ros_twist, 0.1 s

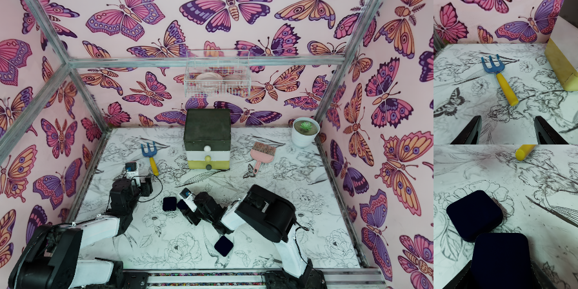R 280 85 13, 48 67 -57, 81 -58 0, 58. L 366 266 123, 93 -3 -36, -3 -100 1, 57. Camera -119 -44 907, 64 0 -77, -1 -100 -1

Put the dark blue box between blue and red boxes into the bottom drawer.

right_twist: {linear: {x: 0.005, y: -0.058, z: 0.086}, angular: {x: -0.10, y: 0.07, z: -0.18}}
right_gripper: {position: 0.017}
left_twist: {linear: {x: 0.000, y: 0.000, z: 0.000}, angular: {x: 0.00, y: 0.00, z: 0.00}}
left_gripper: {position: 0.057}
